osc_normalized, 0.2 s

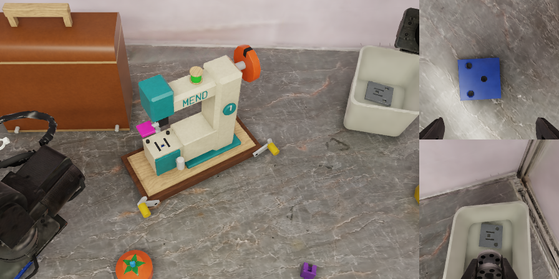R 551 -407 208, 69 -21 -69, -29 -96 0, 21. L 203 261 80, 24 31 -92, 83 -55 3, 81. Camera -29 0 681, 59 -4 -81, -2 -100 4

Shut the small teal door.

[0.000, 0.000, 0.000, 0.000, 0.000, 0.000, 0.77, -0.003, 0.013, -0.026, 0.009, 0.000, 0.004, -0.77]
